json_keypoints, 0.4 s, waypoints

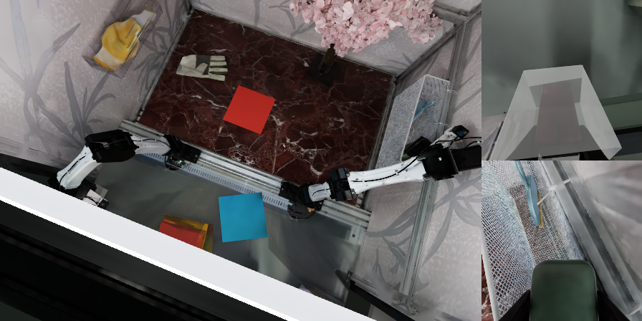R 234 -564 363, 57 -22 -79, -37 -93 -1, 56. L -327 572 74, -4 21 -98, -99 14 8, 36. Camera -177 -76 1176, 19 8 -98, 36 -93 0
{"right": {"points": [165.6, -536.8, 458.2, 247.8, -528.1, 363.2, 219.3, -599.0, 362.7]}, "left": {"points": [-321.4, 547.2, 191.1, -354.6, 575.9, 75.9, -298.9, 567.8, 71.7]}}

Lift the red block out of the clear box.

{"right": {"points": [166.0, -536.2, 458.7, 250.7, -521.5, 363.8, 217.6, -604.4, 363.4]}, "left": {"points": [-320.6, 546.9, 193.4, -335.0, 572.2, 76.5, -315.3, 569.3, 75.2]}}
